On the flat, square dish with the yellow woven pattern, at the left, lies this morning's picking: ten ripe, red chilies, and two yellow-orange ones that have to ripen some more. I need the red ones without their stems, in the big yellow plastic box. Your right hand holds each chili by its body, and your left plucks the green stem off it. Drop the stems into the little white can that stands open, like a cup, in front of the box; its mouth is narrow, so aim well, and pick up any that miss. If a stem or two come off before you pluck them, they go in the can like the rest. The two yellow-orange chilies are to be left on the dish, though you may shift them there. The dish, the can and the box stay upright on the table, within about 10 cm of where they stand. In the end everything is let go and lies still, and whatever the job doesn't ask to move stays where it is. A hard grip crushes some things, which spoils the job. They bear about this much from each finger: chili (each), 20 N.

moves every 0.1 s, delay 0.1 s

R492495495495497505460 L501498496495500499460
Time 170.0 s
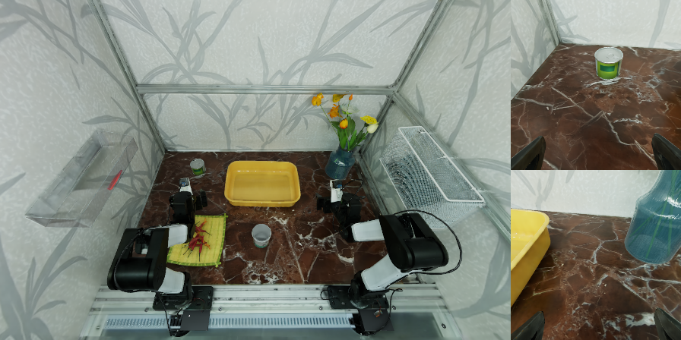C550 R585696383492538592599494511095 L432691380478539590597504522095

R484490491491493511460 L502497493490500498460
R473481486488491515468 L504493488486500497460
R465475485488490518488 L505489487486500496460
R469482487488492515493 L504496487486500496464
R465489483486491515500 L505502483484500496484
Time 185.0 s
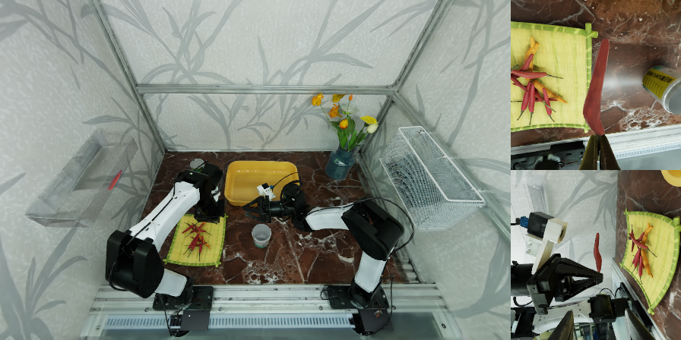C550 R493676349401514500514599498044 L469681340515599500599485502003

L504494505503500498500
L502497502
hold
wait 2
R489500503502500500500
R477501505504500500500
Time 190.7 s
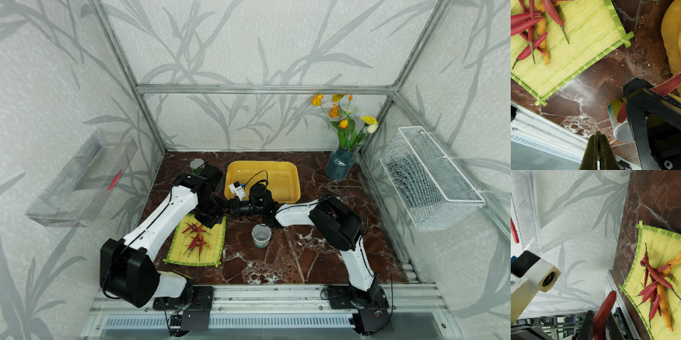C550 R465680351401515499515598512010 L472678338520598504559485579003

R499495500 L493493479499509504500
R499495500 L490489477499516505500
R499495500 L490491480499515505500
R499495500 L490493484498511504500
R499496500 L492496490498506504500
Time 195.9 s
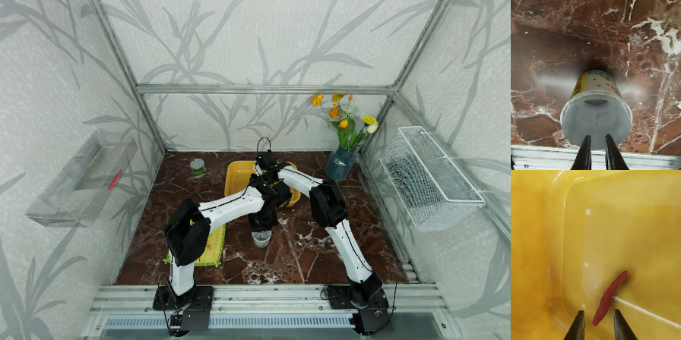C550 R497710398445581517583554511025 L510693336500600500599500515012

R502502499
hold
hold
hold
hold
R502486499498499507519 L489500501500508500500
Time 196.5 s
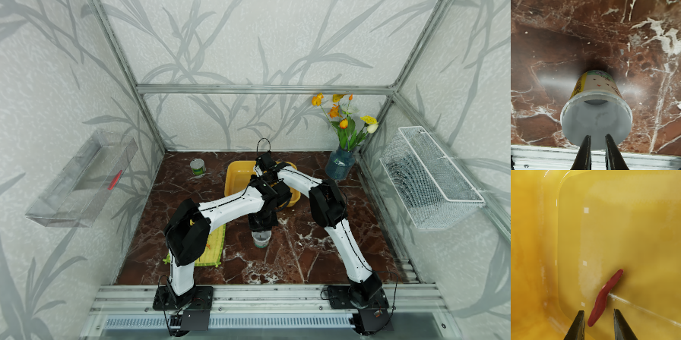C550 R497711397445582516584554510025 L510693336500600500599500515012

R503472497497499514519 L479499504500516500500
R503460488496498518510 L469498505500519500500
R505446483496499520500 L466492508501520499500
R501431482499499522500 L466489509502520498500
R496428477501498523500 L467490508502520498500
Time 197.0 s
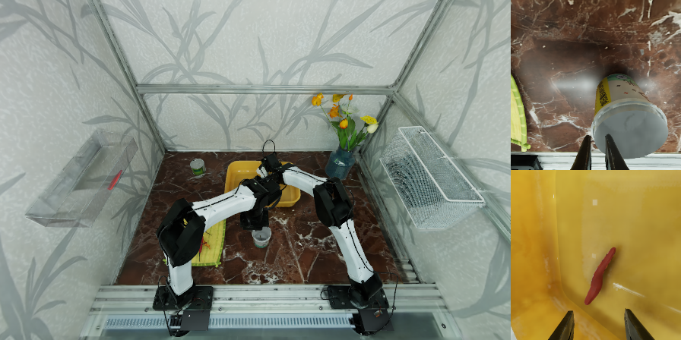C550 R500708393437577509578563506043 L501695338498600498600502499012

R495435471500498523500 L466493507502520498500
R497444465499498522500 L466493507501521498500
R497459476499499517500 L477493505502516498500
R496461474499498517500 L478494505502516498500
R495461470500498518500 L475495504501517499500
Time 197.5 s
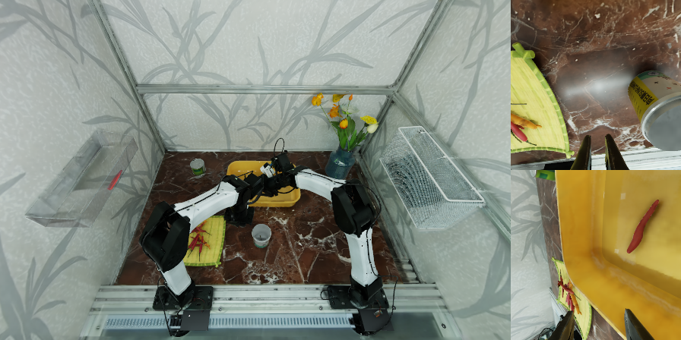C550 R501693383423563507564577505043 L489693342499600498598501479012

R497461459499498519500 L469495505501518499500
R495462469500498516500 L476494505502514498500
R491461469502498518500 L476494504502515498500
R492464466501498519500 L475495504502517499500
R495469454499497520500 L470495506502518499500
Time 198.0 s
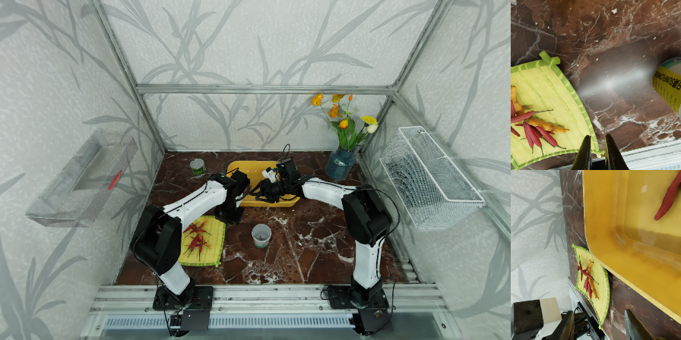C550 R501687371414551505552586502043 L479693344499600498593500463012

R494468466500497517500 L477495505502514499500
R492466468502497519500 L475495505502516499500
R492466465502498521500 L471496505501519498500
R494471460500498520500 L469497504501518498500
R493471463500497522500 L464497506501520498500
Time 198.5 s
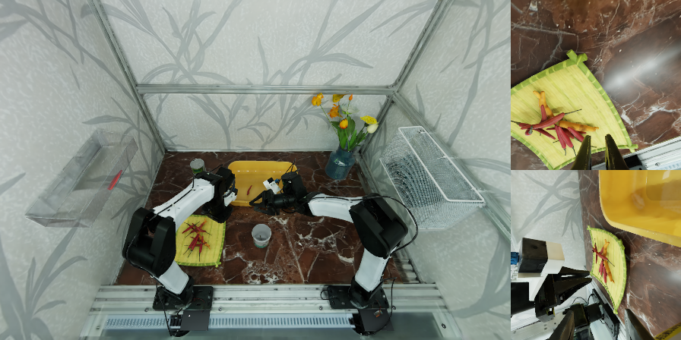C550 R501685357407538502538593498043 L467693347499600498585500448012

R492468472501498524500 L466497505502523498500
R494469478502498523500 L470497505502521498500
R496471485503498518500 L474498505502520498500
R497475491503498512500 L480498504502519498500
R499483494502498508500 L482499504502517498500
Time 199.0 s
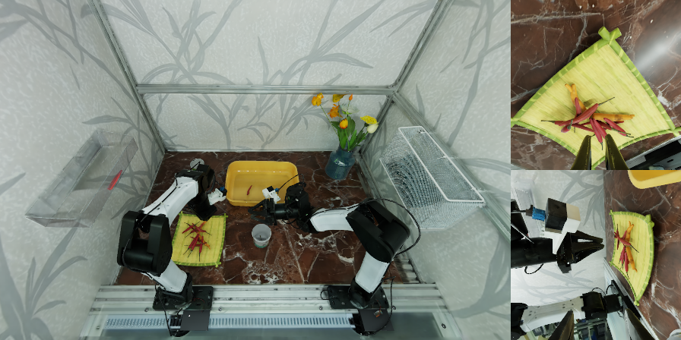C550 R498680348402519501519598496043 L453693349499600498573499432012

R500491493501498505500 L485499503502515499500
R501494493501498503500 L489499502502512499500
R501496492501498502500 L491500501501512499500
R501498493 L492500501501511499500
R501497495 L492500501501511498500
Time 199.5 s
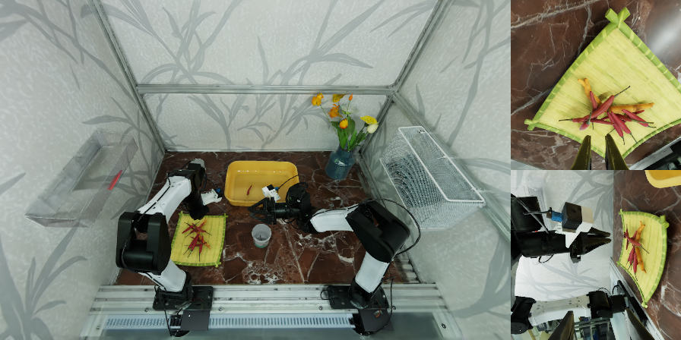C550 R498678348401515501515599497043 L447693351499600499561500421012

R500496497 L492501501501511498500
R500496499 L492502501501511498500
R500496499 L495502501501509499500
R501497500 L498501500500506499500
R501497500 L501501499500503499500
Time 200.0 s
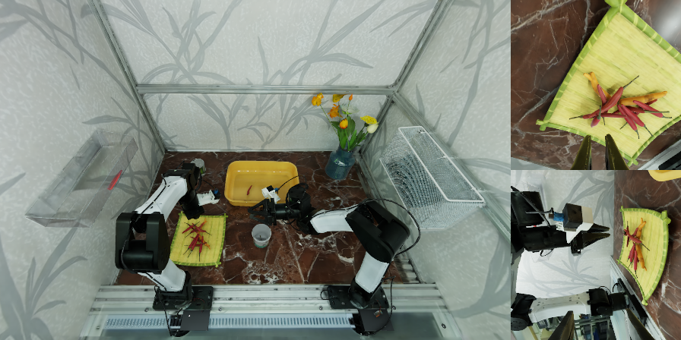C550 R498678347401514500514599497043 L444693351498600500552501414012

R500497500
R500497500
hold
hold
hold
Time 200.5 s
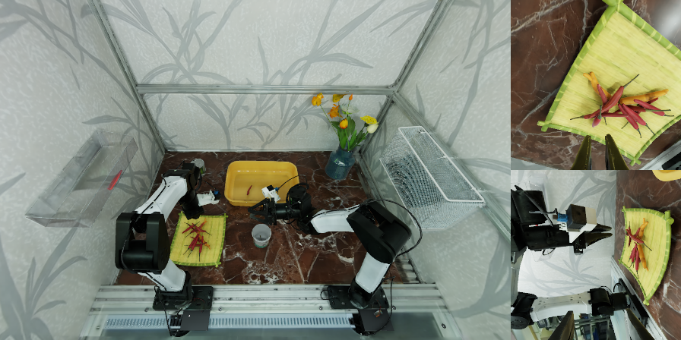C550 R498676347401514500514599498043 L444694351498600500550501413012

hold
hold
hold
L500507499500501498500
L500514497
L500519497
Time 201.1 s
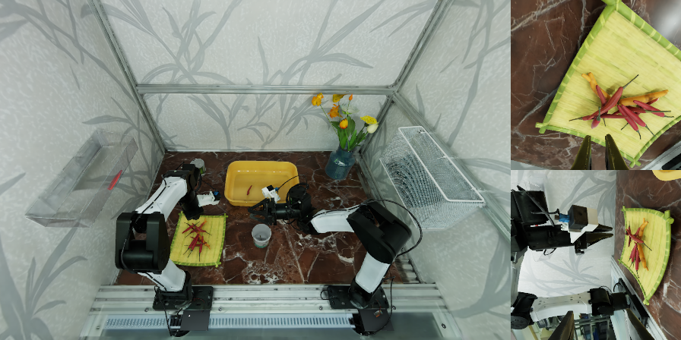C550 R498677347401514500514599498043 L444695351499600499550500413012

L501518500
L501515504503502499500
L501513505503502500500
L500511504
L500510504
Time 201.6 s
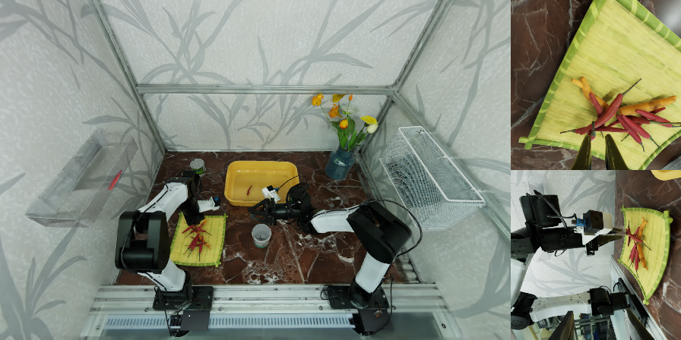C550 R498677346401514500514599498043 L443702349500600499548499413012

L500510504
L500511503
L500511502500501500500
L500507502
L500504502
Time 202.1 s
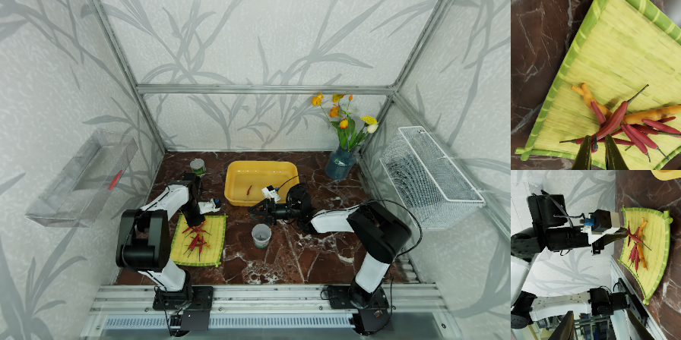C550 R498677346401514500514599498043 L443705350500600500548500412012

L500502502
L500502501
hold
hold
hold
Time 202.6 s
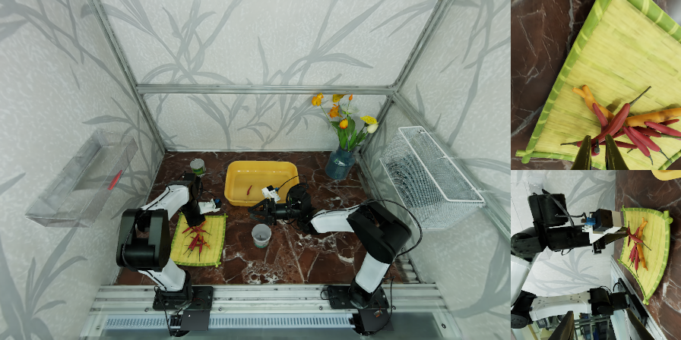C550 R498677346401514500514599498043 L443706350500600501547501412012

hold
hold
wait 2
L500500500500500500495
L500500500500500500495
L500500500500500500495
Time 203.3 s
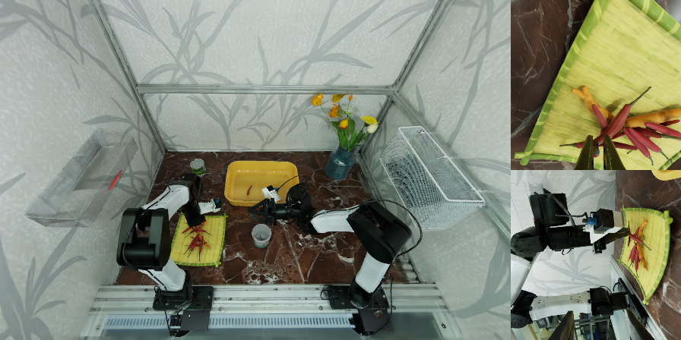C550 R498677346401514500514599498043 L443706350500600500547500412007

L500500500500500500495
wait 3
L500495500500500500508
L500490500
L500474501
L500459501
L505455500499493499500
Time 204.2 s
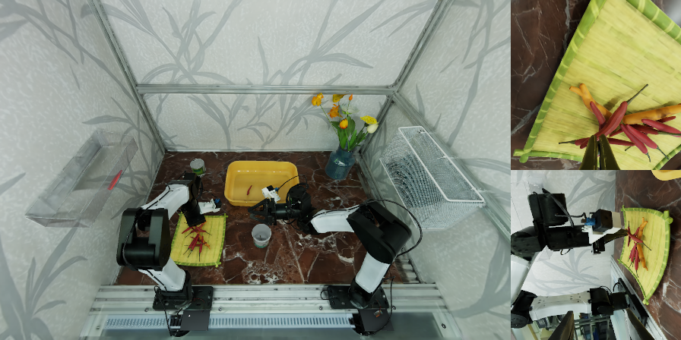C550 R498677346401514500514599498043 L443704350500600499547499412002

L510459494497485499500
L516468487493478499500
L520472484492474499500
L523475485492472498500
L524478485491471498500
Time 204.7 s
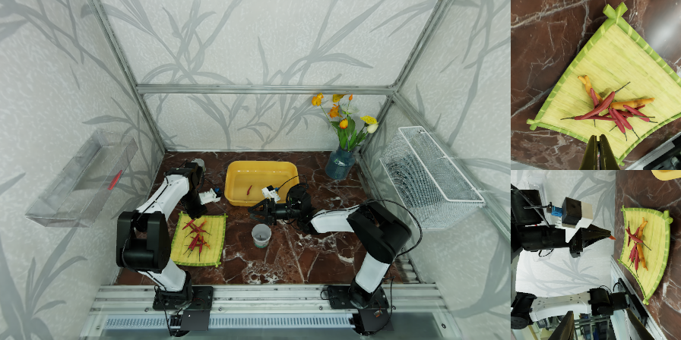C550 R498677346401514500514599498043 L447692350501600497562497422002

L524480485491470498500
L525482485491470499500
L526483485491469499500
L527484486491469499500
L526485486491470499500
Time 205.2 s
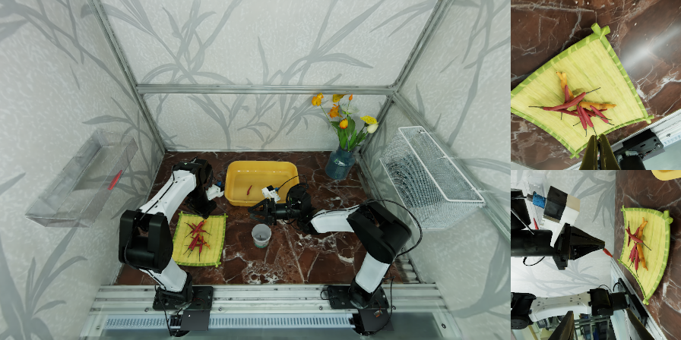C550 R498677346401514500514599498043 L457686346506599489583489446002

L524486487492472499500
L519488489493477500500
L516489491494479500500
L514490493495481500500
L512490493495483500500
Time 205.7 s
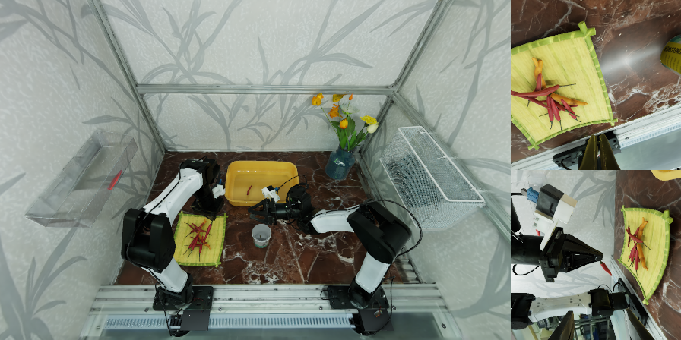C550 R498677346401514500514599498043 L464683343511598484595485472002

L511490494496485500500
L509491495496489500500
L509492495496487500500
L510492495495484500500
L510492495495483500500
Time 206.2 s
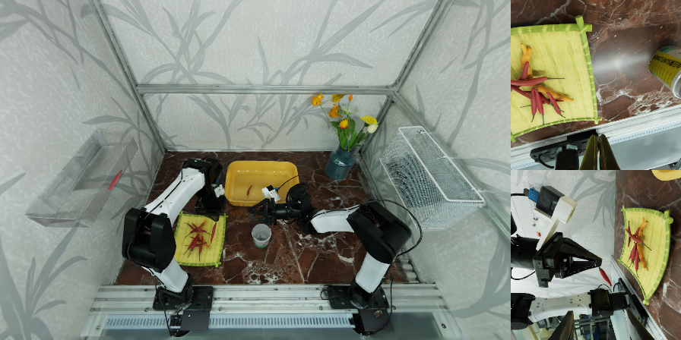C550 R498677347401514500514599498043 L468682342514597482598483488002

L507492496496487500500
L505493496497492500500
L503494497498495501500
L502494497499497501500
L502494498
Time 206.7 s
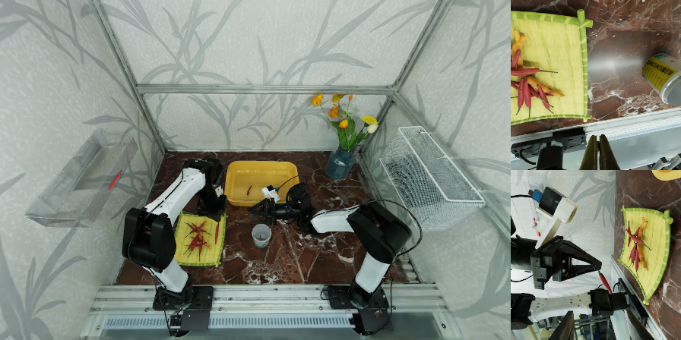C550 R498677346401514500514599498043 L470682341517597481598483500002

L501494498
L501495498
L500497498
L500499498
hold
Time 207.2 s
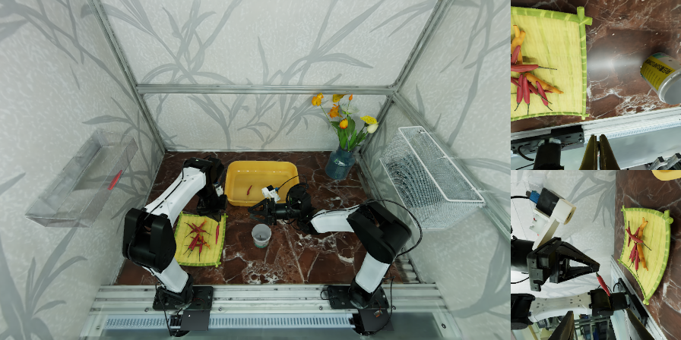C550 R498677346401514500514599498043 L470681341517597480599483502002

hold
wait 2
R494503491505499500500
R487505482509499500500
R477508475512499500500
R472513473513500500500
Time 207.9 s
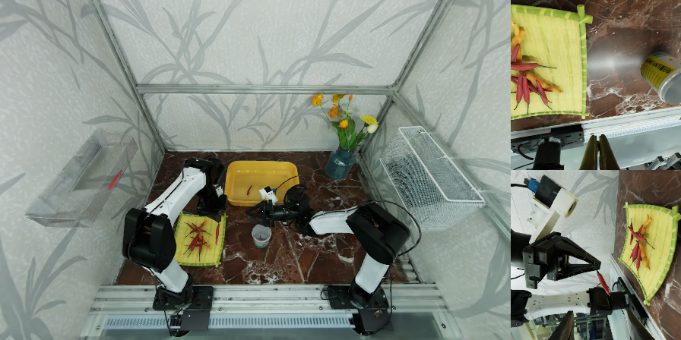C550 R495676343401513498513599503043 L470680341517597480599483502002

R477516479511501499500
R474522486511502498500
R470523491510503498500
R469520494510503499500
R470514497510503500500
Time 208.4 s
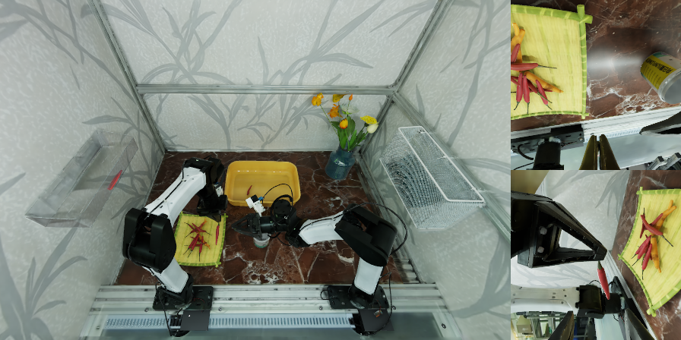C550 R482679332401514496513597518043 L470680341517597480599483502002

R475511502510503500500
R478510505509503500500
R481512504508503499500
R486514503506502498500
R489514502505502498500
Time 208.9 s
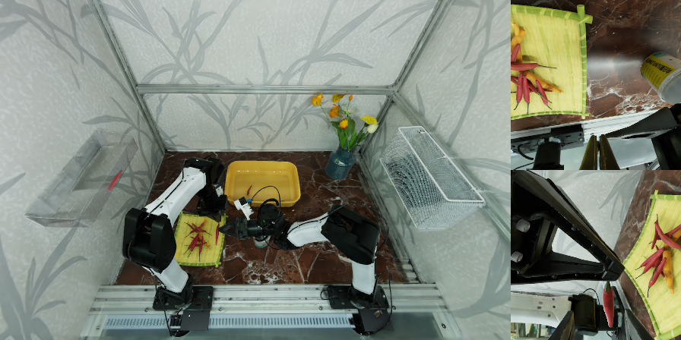C550 R472680331401512498511595530043 L470680341517597480599483502002

R491514503505501498500
R491515503505501497500
R491516503505501497500
R491516502505501497500
R493519502504501496500
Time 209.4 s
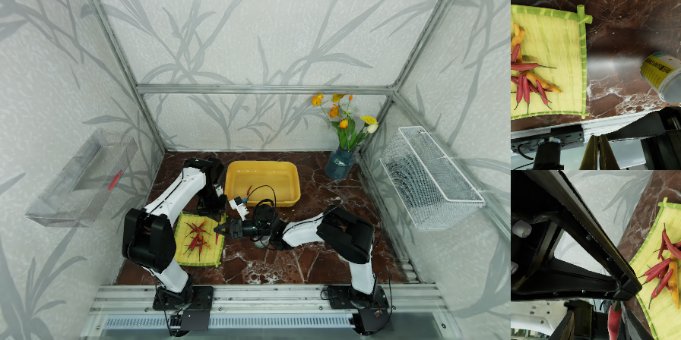C550 R468679331401511499510592537043 L470680341517597480599483502002

R496519502502501496500
R498518502500501496500
R499518502499501496500
R499518502498501496500
R500518502498501496465
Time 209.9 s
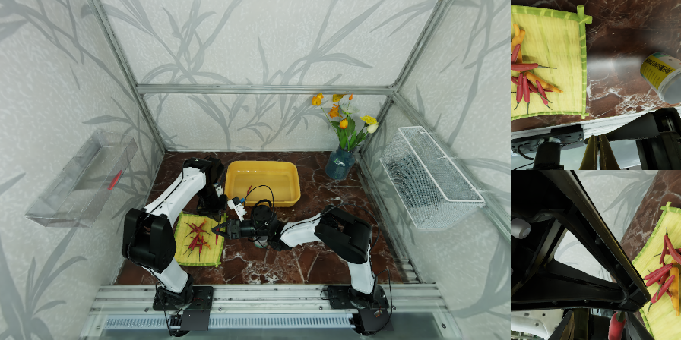C550 R467679331401511499509591541043 L470680341517597480599483502002

R500518502498501496465
R500515501498500497481
R500503500
R501504499
R501503499
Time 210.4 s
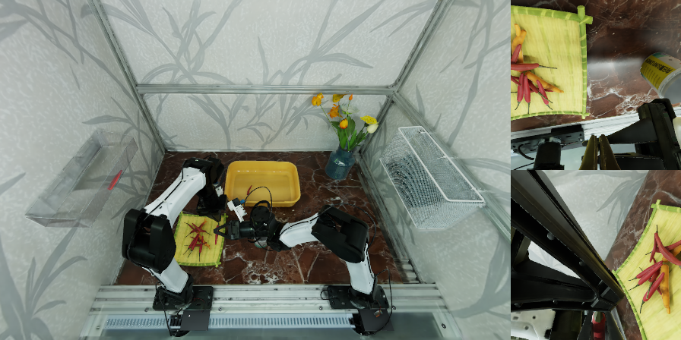C550 R466683332401513501512591540009 L470680341516597481599484502002

R501503499
R501503499
R501503499
R501503499
R501503499
R501503499
R501503499
R501503499
R501503499
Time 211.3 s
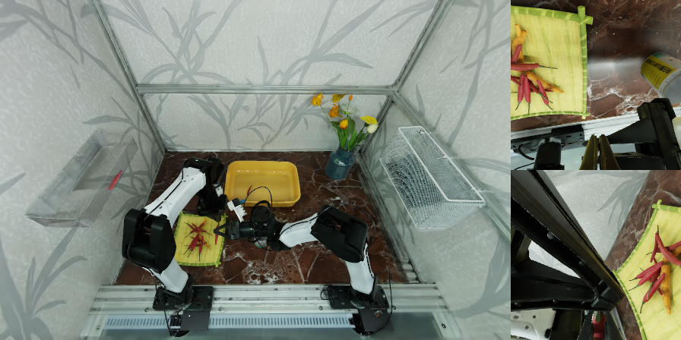C550 R466683332401513500512591540009 L470680341516597481599484502002

R501503499
R501503500
R500503500
R500503500
R500503500 L500500502498492501500
R500503500 L500500503497485503500
R500503500 L500500503493463507500
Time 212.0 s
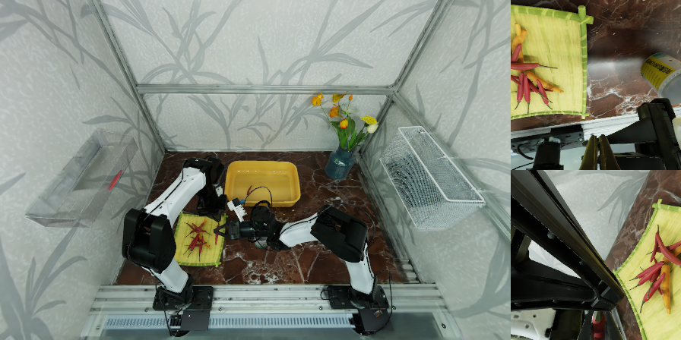C550 R466683332401513500512591540009 L470680341516597480599484504002

L501498503490445511500
L501497503488430513500
L502497502487423515500
L503495509491442510500
L503494515494462505500
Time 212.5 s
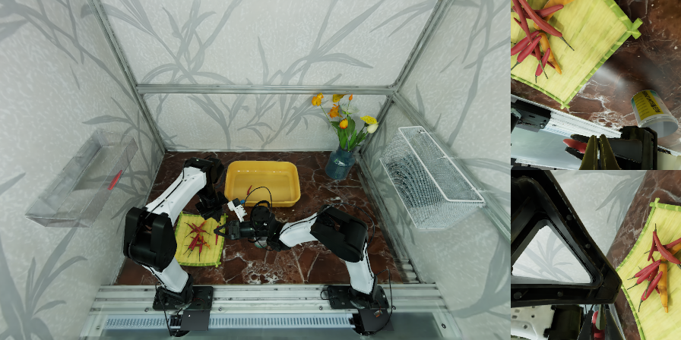C550 R467684332401514499513591539009 L469681341515597480577502564002

R500497500 L503492519497483501500
R499492501502502502500 L500493516498495500500
R499490501503502502500 L497493512498501500500
R500490501503501502500 L495495503497502501500
R500491502502501502500 L494491503497510500500
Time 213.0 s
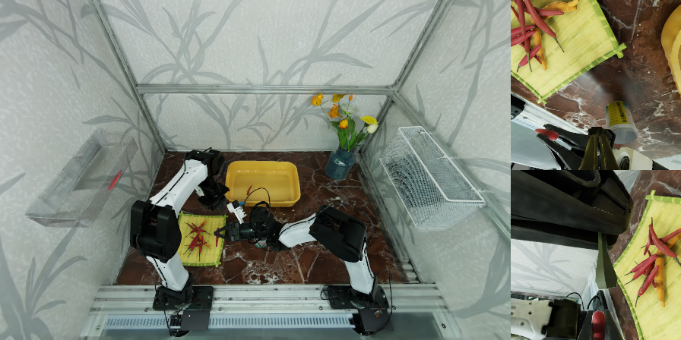C550 R467686331401516498514591538009 L471679350518597484563501578002

R501491503502501502500 L492487505498517499500
R501491502502501502500 L493488504498515499500
R500491502502501502500 L493493497497510500500
R501491502502501502500 L493498490495506501500
R500492501 L494499490495503501500
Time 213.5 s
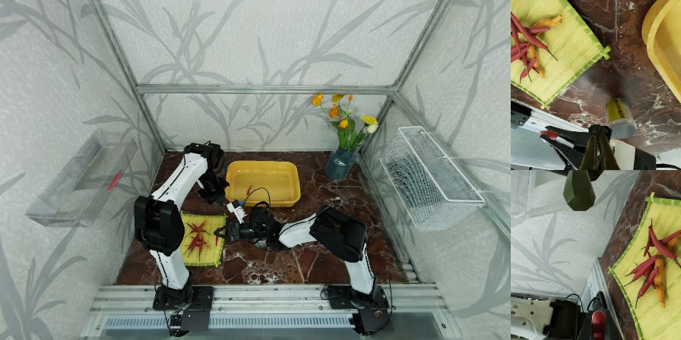C550 R466685331401516499514591538009 L471676354518597484572498569002

R500495500 L494499492496502501500
R500499500 L495499493496501502500
L496499494497500502500
L497500496
L498500499
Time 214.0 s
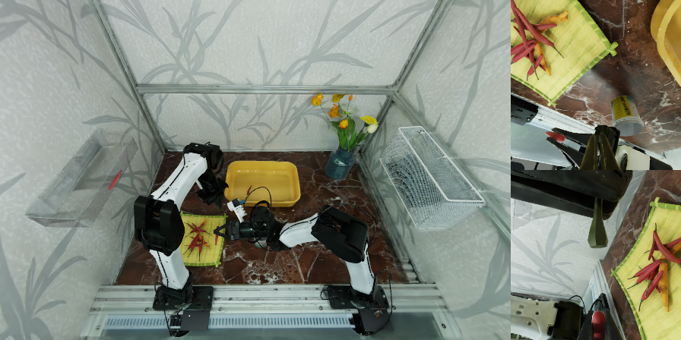C550 R466683332401514500513591540009 L470675352517597480574500568002

hold
hold
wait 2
R512501506499501495500
R525500511498503490500
R534499520497504487500 L505500497501499501500
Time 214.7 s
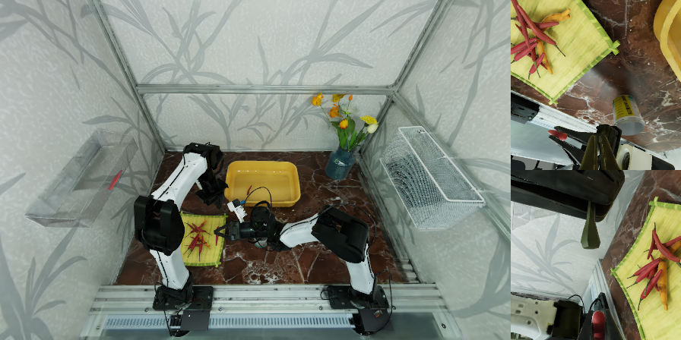C550 R468684331401516500515591539009 L470675351517596480574501568002

R536497529497505486500 L511501493502498502500
R535504532496504486500 L515501490503496503500
R532515531494503484500 L521502486504496503500
R529517531493501484500 L525502483506495503500
R525512532494501485500 L527502483507494503500
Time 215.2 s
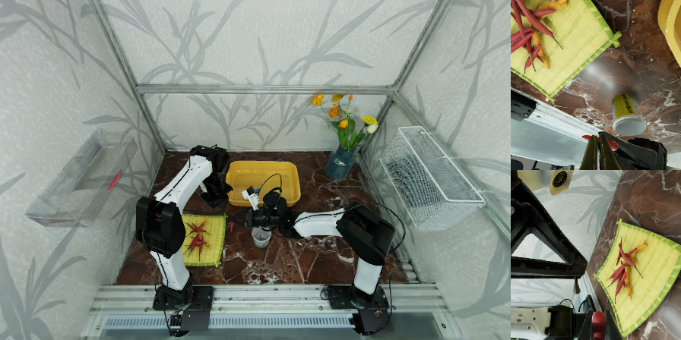C550 R481682344405530509531588535009 L474676348515597480573503569002

R521505535495501487500 L528504485507493504500
R519504536496500487500 L528506488506492504500
R518507536495500487500 L528508490506491504500
R517514536494500486500 L528511491506491503500
R517525535492501484500 L528512491507491503500
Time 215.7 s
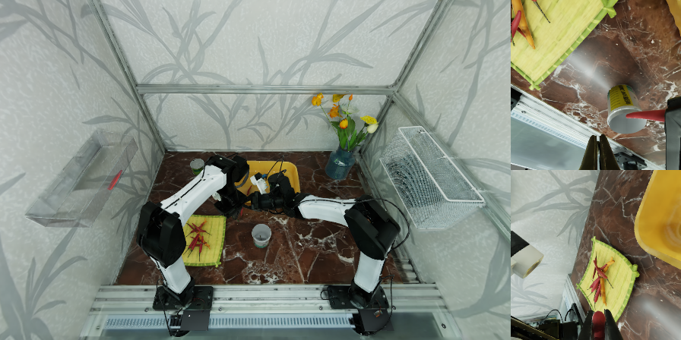C550 R489680361410542515544584533009 L486678341510598484570504571002

R517532534490501483500 L528513492507492503500
R516533534490502484500 L528515495507492503500
R515532536491502485500 L527517497506492503500
R515532536492502485500 L527521498505491503500
R514536536492503484500 L525524498505492504500
